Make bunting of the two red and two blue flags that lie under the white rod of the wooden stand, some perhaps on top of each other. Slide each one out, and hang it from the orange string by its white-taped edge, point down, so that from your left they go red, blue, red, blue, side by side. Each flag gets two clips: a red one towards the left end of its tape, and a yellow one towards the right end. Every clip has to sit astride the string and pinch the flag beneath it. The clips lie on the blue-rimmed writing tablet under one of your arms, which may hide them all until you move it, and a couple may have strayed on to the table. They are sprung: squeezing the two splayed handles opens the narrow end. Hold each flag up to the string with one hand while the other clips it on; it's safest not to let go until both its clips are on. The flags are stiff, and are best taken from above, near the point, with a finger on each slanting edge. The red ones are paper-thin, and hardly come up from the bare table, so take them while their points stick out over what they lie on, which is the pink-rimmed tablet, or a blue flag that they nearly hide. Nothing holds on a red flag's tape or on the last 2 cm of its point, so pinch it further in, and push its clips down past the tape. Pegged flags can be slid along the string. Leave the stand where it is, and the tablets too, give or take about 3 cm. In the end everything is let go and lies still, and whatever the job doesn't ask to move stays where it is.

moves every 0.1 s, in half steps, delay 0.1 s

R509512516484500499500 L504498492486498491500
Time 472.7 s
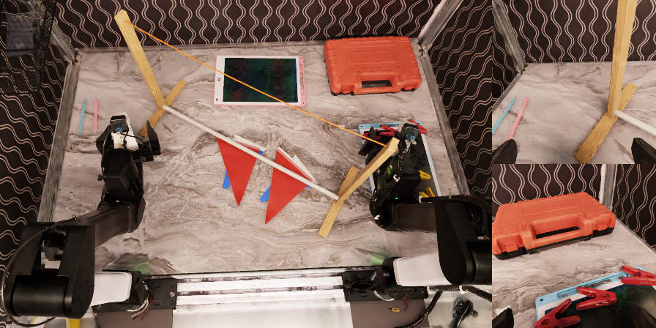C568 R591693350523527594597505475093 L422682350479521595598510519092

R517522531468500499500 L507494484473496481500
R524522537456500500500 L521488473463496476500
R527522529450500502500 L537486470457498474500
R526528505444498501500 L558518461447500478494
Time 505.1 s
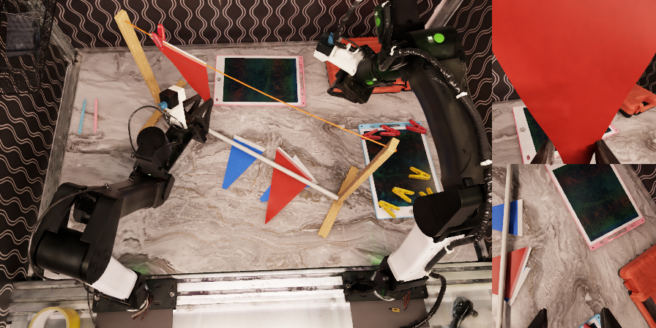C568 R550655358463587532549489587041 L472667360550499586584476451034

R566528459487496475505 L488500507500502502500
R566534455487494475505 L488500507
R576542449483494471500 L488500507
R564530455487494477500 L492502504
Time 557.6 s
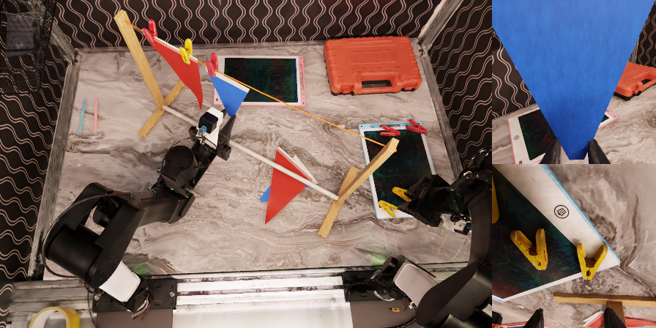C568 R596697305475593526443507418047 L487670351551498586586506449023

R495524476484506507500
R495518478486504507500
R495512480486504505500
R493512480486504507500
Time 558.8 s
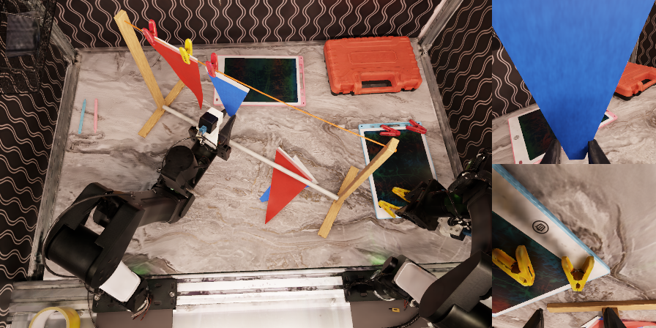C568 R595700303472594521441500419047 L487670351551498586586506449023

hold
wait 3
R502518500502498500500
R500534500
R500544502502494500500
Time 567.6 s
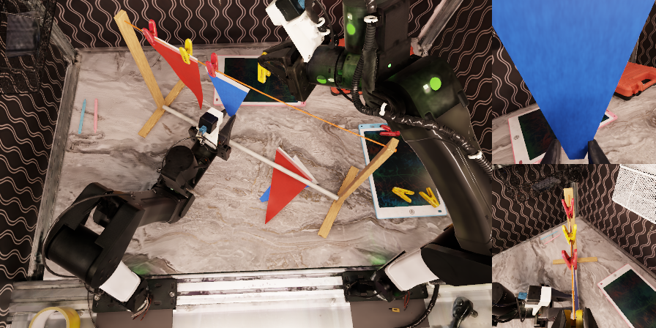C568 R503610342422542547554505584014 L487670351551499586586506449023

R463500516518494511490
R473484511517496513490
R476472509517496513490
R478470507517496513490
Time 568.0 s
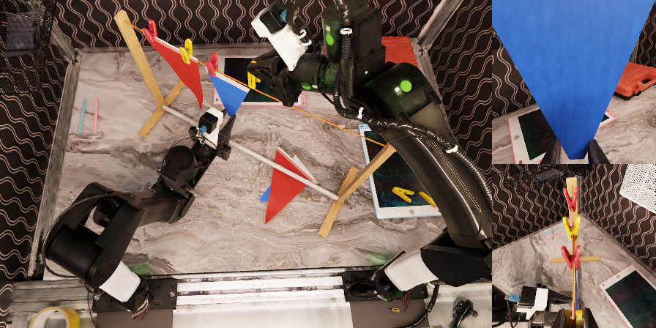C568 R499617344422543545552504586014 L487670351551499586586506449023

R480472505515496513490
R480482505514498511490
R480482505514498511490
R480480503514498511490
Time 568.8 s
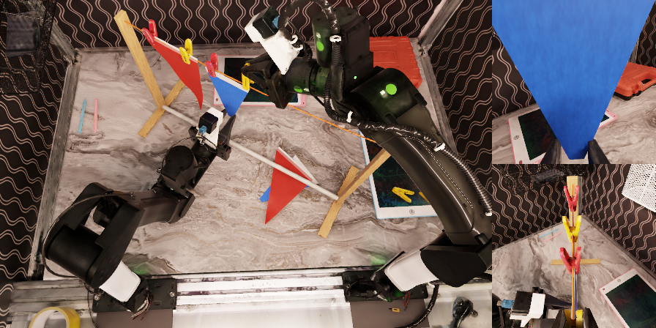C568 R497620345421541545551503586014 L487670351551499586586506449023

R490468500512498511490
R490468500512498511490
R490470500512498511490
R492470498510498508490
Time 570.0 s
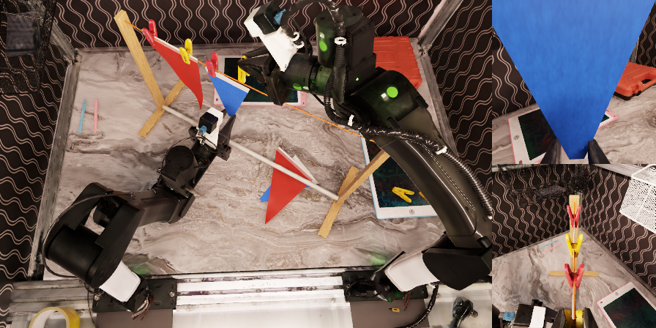C568 R495615345419534547550500586014 L487670351551499586586506449023

R500506502
R500506500
R500506500
R500506502
R500506500
R500506500
R498518502
R496532502
R496540502
R496526502
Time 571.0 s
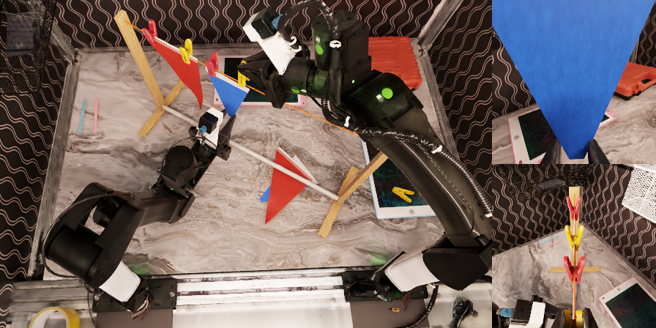C568 R495621346420538546550501586014 L487670351551499586586506449023

R498502500508500504490
R498488500510500506490
R498492498508500506490
R496496498508500504490
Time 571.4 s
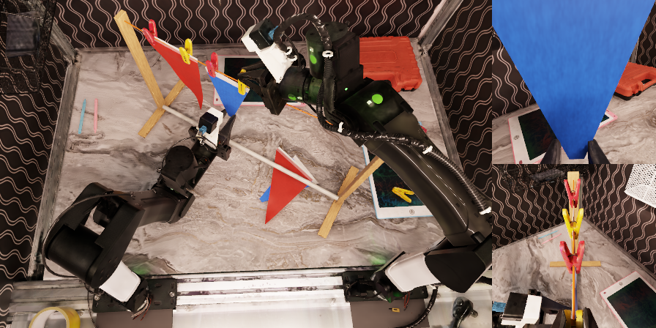C568 R495625346420538546551502586014 L487670351551499586586506449023

R496496498506500504490
R496502500
R496508500
R496510500
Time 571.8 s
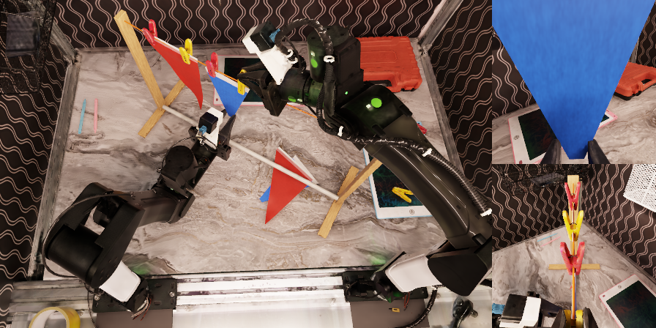C568 R495625346419536547551500586014 L487670351551499586586506449023

R496510500
R496510500
R498510500
R498510498
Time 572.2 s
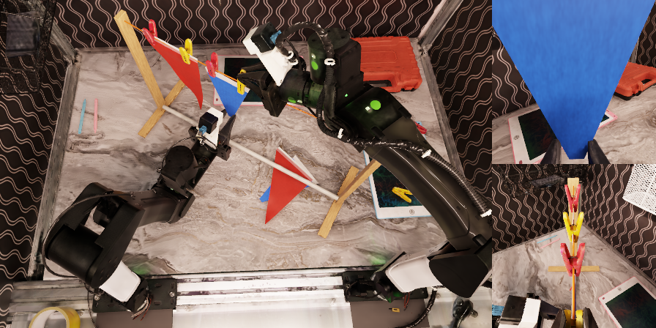C568 R495626346419534548551500586014 L487670351551499586586506449023

R498510498
R498510498
R498510498
R498510498
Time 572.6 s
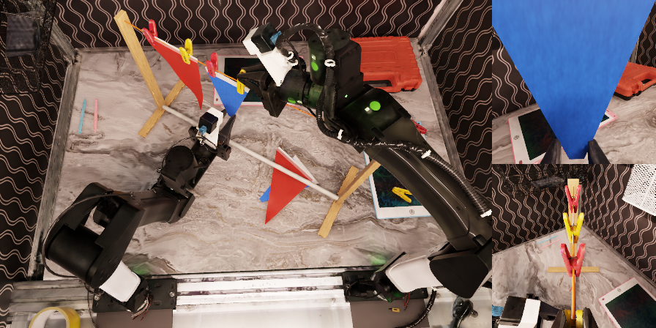C568 R495626346419534548551499586014 L487670351551499586586506449023

R498510500
R498510498
R498510498
R498508498
R500508500
R498504498
R500498498
R500496498498498498514
R500496498498498498507
R498496500
R500490502
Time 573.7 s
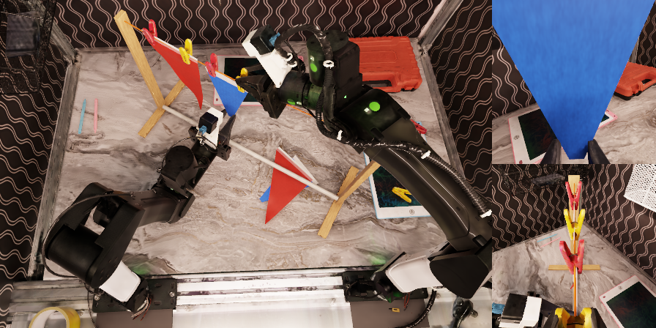C568 R495626345419535547551500586023 L487670351551499586586506449023

R500490504
R500490504
R500490504
R500490502502498502521
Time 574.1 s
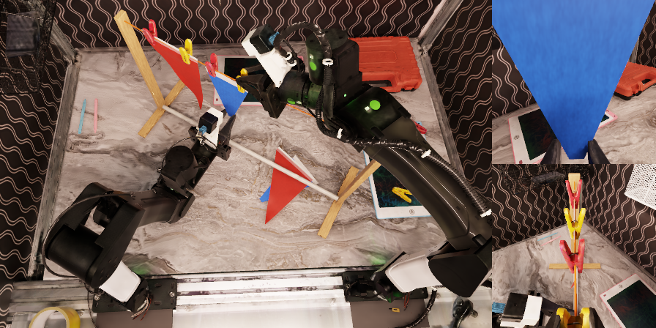C568 R495626345420536547551501586022 L487670351551499586586506449023

R500490502504500502521
R500488504504500502511
R500484504506500504500
R500482504506500504500
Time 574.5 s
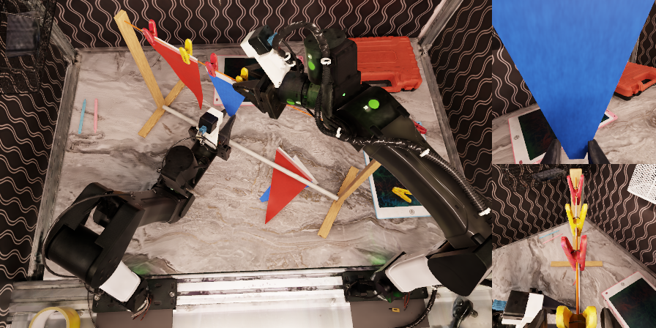C568 R494627345419538546550502587042 L487670351551499586586506449023

R500484504506500504500
R500484504506500504500
R500486502506500502500
R500490502
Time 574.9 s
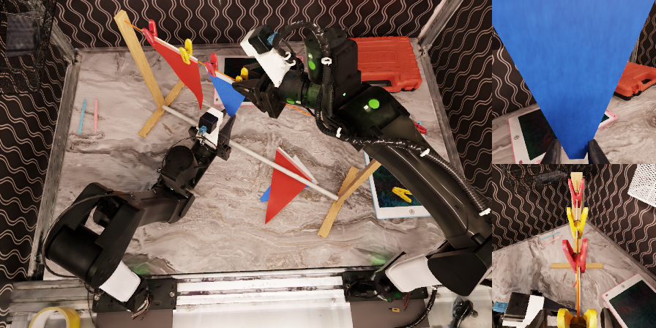C568 R494627345419537546550501587042 L487670351551499586586506449023

R500492502
R500496500
hold
hold
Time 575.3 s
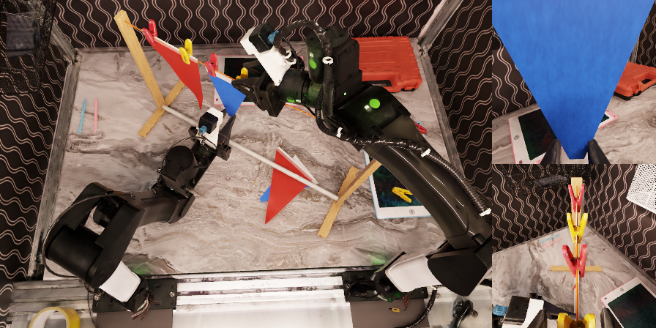C568 R494625345419535546549500587042 L487670351551499586586506449023

hold
R520478497498502498500 L500500500500500500520
R540456494498502494500 L500500500500500500520
R546448492498502494500 L500500500500500500512
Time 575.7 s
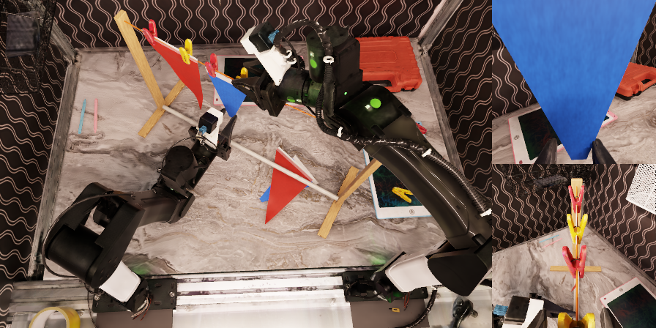C568 R495622345419535547550499587042 L487670351551499586586506449042

R564476501495502486500
R576518507487502475500
R578538512483502471500
R575556513481502467500 L491500478498500502500
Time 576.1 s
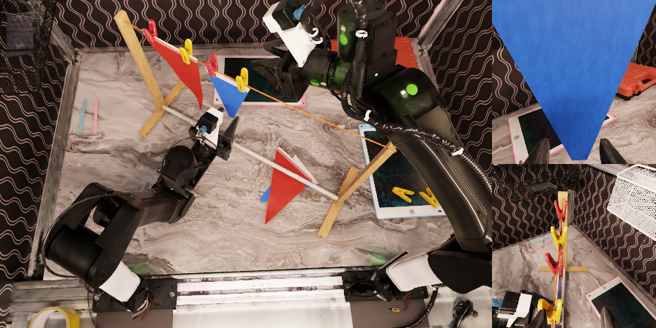C568 R505614348422536551553495585042 L487670351551499586586506449042

R569574513480498465500 L482500457496500502500
R571588513476498463500 L473498437494500502500
R556576509479498471500 L480482449
R556574503479496473500 L498486460494502502500
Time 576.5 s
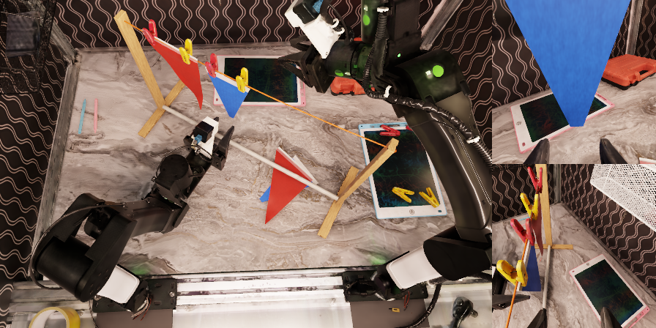C568 R517619353430549552554490583042 L484672345551502586586505449042

R560570501479496473500 L509500468486500505500
R572572507479496471500 L514516465478500509500
R556564503481496475500 L511518470482500507500
R554570498479494475500 L513528477476498509500
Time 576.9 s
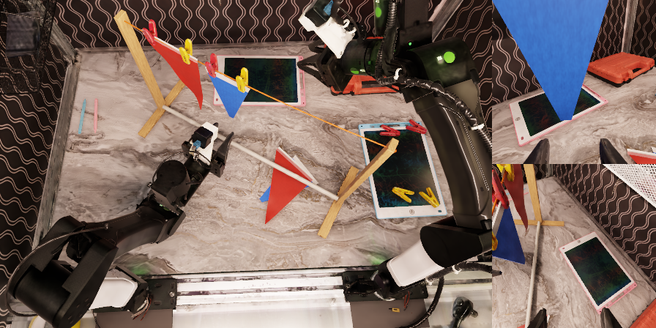C568 R528627357438561549554487583042 L485670339552507585585505447042

R556574497479494473500 L519534479469498511500
R568578501477496471500 L527530477465498512500
R558568499479498475500 L523512487476498509500
R558570497479498475500 L521506489476496509500
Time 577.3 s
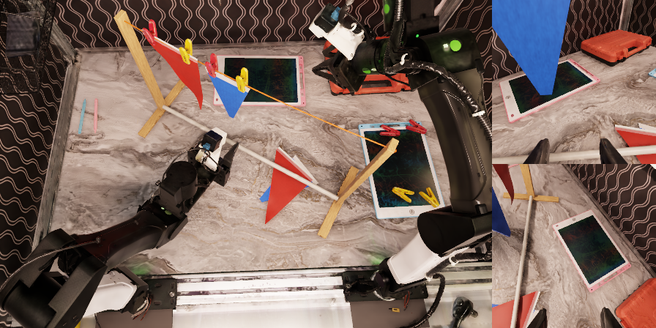C568 R536634359444569546551486585042 L488676336552522583584503446042

R562572495479496473500 L521510483473496511500
R574578497477498469500 L525510477471498513500
R560568497479498475500 L521500481478498509500
R560572491477498473500 L515502481476496509505
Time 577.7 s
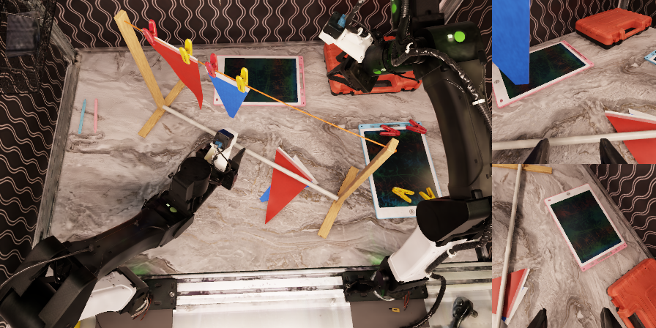C568 R545642361452577542549484586042 L492679334550536579584502446042

R563574489475496471500 L515506477473496511505
R574578491475496469500 L521502471471496513500
R563568489477498475500 L517496477478496509500
R563572485475498473500 L513498473477496511500
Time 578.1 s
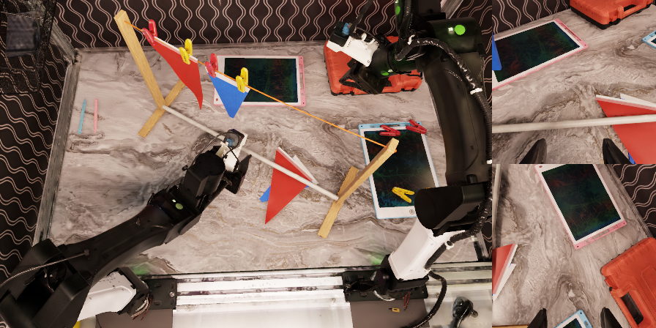C568 R554650363462585537547483587042 L495681330548549573584500445046

R563574483473496471500 L511504470475496513500
R573584483471496469500 L516502465471496515500
R561574483473498475500 L513498473477496511500
R563572479471496473505 L509508470475496513500
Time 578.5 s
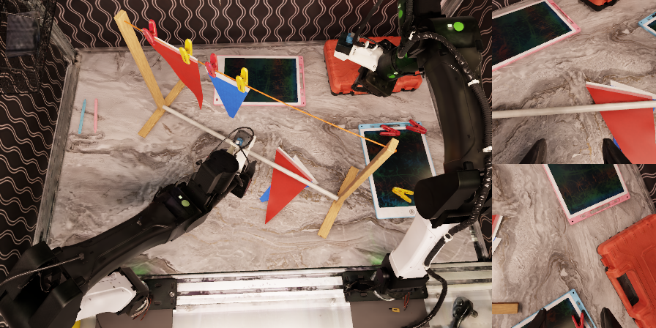C568 R563658365472591532543482588042 L498681326545559567584499445046

R565574475469496471500 L508520464471494517500
R573586473465496466500 L514520457467496521500
R581590474466496464500 L516516453465496520500
R581588472464496462500 L512518451463494522500
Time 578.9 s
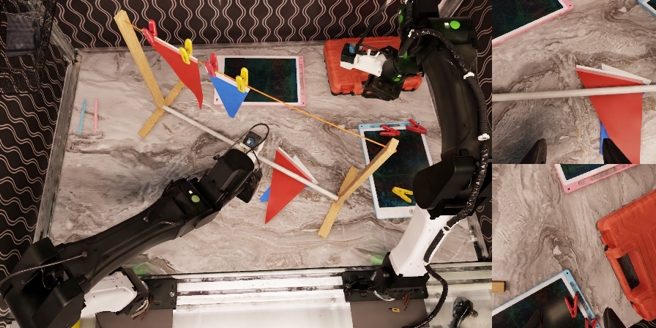C568 R572666366485596525540483590046 L501683321540571558584498445046

R576584467464494464500 L506522452465494522500
R574590465460494464500 L506528446463494524505
R574590463460494462500 L507530442461494524505
R566580461461496466500 L506524446463494520500
